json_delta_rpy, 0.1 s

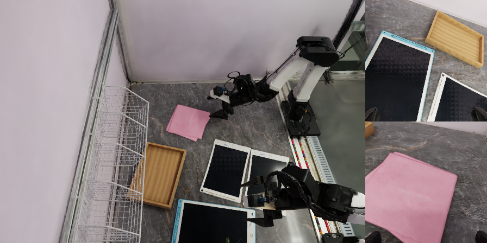R 378 -324 75, 87 -6 -48, 2 -99 16, 90. L 320 161 202, 77 -18 -62, 5 -94 33, 90. Camera 520 483 1023, -1 -61 -79, -100 2 0

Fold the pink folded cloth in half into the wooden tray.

{"right": {"position": {"x": 1.5, "y": 2.9, "z": -0.8}, "rotation": {"roll": -1.8, "pitch": 2.0, "yaw": 3.0}, "grip": 0.99}}
